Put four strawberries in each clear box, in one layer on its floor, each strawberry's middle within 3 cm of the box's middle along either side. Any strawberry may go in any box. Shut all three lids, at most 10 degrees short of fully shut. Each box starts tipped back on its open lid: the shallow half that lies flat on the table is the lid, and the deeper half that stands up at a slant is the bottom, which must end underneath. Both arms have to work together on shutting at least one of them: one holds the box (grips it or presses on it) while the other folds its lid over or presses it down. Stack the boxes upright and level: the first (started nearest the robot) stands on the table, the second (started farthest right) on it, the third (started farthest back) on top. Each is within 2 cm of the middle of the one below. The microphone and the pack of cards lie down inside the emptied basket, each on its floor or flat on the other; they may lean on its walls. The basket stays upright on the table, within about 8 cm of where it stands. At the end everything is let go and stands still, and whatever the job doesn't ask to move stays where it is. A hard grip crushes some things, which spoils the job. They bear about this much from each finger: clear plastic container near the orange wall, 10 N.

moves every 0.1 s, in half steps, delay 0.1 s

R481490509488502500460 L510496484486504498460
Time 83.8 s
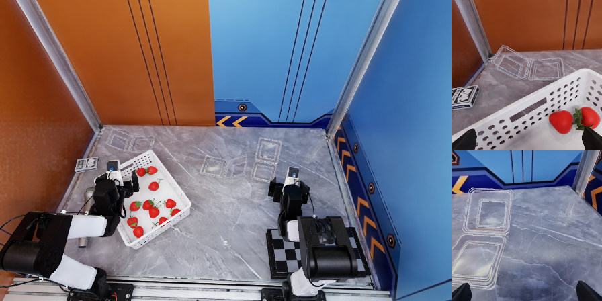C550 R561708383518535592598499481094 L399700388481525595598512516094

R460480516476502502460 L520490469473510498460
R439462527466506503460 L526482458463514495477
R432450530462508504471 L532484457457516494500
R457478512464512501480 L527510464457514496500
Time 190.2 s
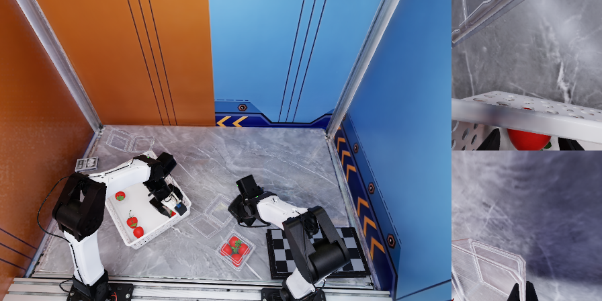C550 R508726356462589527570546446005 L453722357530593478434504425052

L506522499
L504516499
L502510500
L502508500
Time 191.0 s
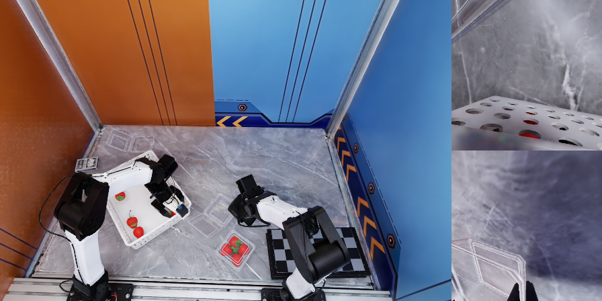C550 R508726356463589527570546446005 L454724356530593479435504425052

hold
hold
hold
hold
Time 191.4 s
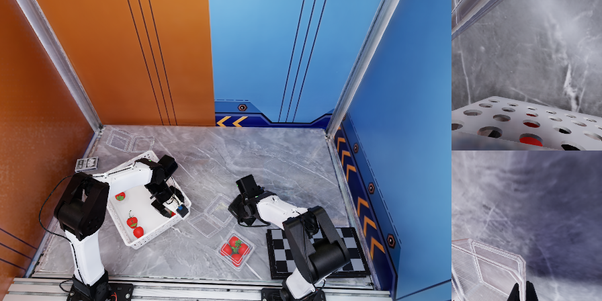C550 R508726356463589527570546446005 L454725357531593479435504424052

hold
R500500498500500500518 L500500500500502500476
R500500498500500500518 L500500500500502500476
R498498500500498502511 L500500498500502500487
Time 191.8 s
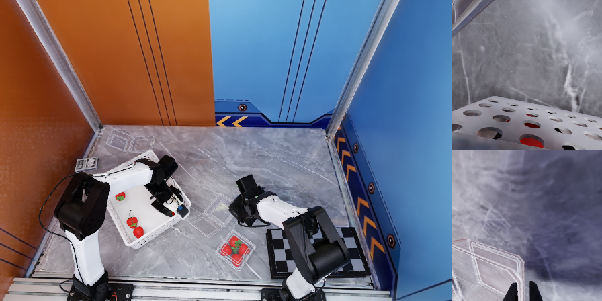C550 R509726356464589527571545445017 L454725357531593479435504424039

R494498501 L500498500502502500492
R494496501 L500498500502502500492
R494496501 L500498500502500500492
R494496503
R494498503
R496498503
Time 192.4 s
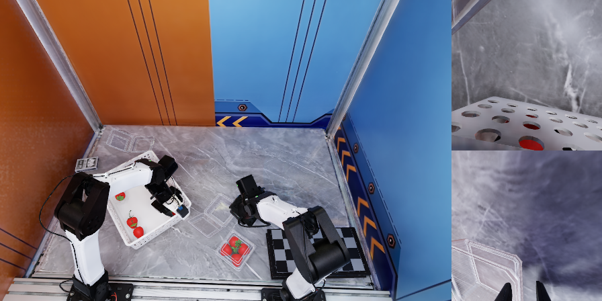C550 R509726356464590526571544445022 L454725357531593479435504424037

R496498503
R498498502
hold
R506484497
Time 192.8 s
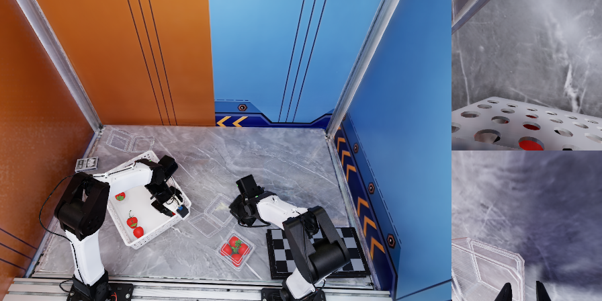C550 R508726356463589526571545446022 L454725357531593479435504424037

R513468490
R520446485504490499500 L494480503
R524424486508482501500 L487462508
R526430498510474501500 L485434508500496500490
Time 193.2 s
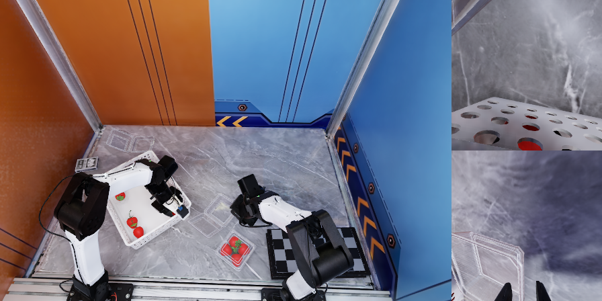C550 R510722355462589527572546448022 L454725356531593479435504424037

R523446507508468501500 L488410512500492502490
R520472509506464499500 L486392516502488502490
R515484508506462499500 L484390513500484502490
R509494507504462499500 L481396505497480505490
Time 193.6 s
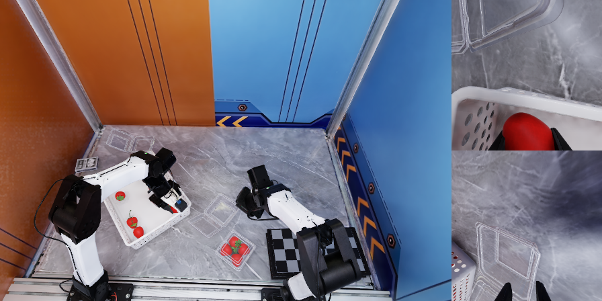C550 R513713359458586528577550461022 L454714358531593481436506424037

R510498515506456499500 L494404501493474507490
R514496524510452501500 L510408501491470507490
R515494534512448502500 L538430500491460509490
R515494534512446502500 L563452499491452509490
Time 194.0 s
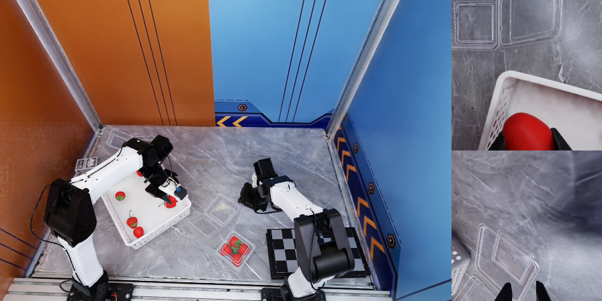C550 R516713363453586523583551479022 L455699360532594485444505417037

R507494519508456503500 L552478496491460509490
R506496513508458503500 L555492504491456509490
R506496511507458503500 L563502515492452511490
R508496515505464503500 L563504519493456509490
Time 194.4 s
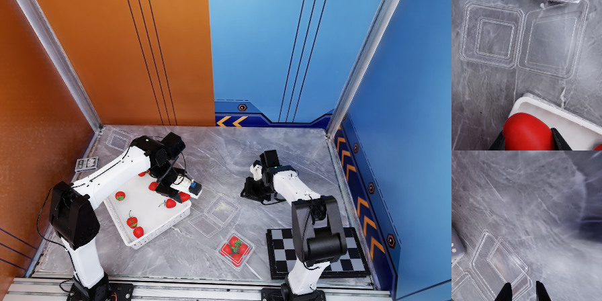C550 R518713369449584518585552501022 L465694358531594488459502409037

R511496519507462503500 L576504519495454509490
R511498517505460505500 L578502521497452508490
R508498515505464505500 L571500526499454506490
R510498515505462505500 L576502525499452506490
